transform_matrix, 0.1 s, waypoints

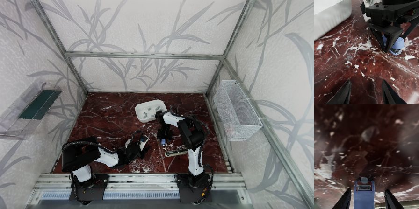R 251 -137 14, -26 2 -97, -10 -99 1, 50. L 213 -14 39, 66 -55 -51, -64 -77 -1, 48. Camera -130 -64 901, 63 -2 -78, -1 -100 3
right matrix: 0.961 -0.100 -0.259 0.251 -0.098 -0.995 0.019 -0.137 -0.259 0.007 -0.966 0.014; gripper: 0.050
left matrix: 0.388 -0.643 0.660 0.213 -0.334 -0.765 -0.550 -0.014 0.859 -0.007 -0.511 0.039; gripper: 0.048

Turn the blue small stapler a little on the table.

right matrix: 0.962 -0.086 -0.260 0.248 -0.086 -0.996 0.013 -0.137 -0.261 0.009 -0.965 0.012; gripper: 0.045
left matrix: 0.390 -0.641 0.661 0.213 -0.331 -0.768 -0.549 -0.014 0.859 -0.004 -0.512 0.040
